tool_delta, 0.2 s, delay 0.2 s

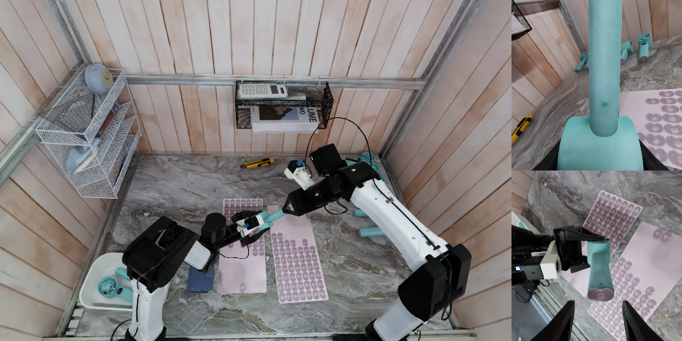R 123 666 423, -53 83 15, 75 38 54, 52. L 44 790 446, 87 12 47, 40 38 -84, 52. Camera 896, 2 76 64, 100 -3 0

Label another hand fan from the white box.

R499500485499504500499 L505498505497505512459
